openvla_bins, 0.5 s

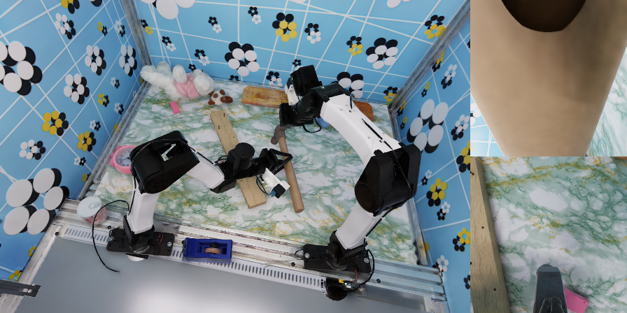R 170 -120 861, -20 10 97, 98 -3 21, 1. L 169 12 851, 93 -18 32, -18 55 81, 35. Camera 851, 2 -54 -84

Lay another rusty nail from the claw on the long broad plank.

132 134 109 158 127 134 0 129 129 127 127 128 129 35
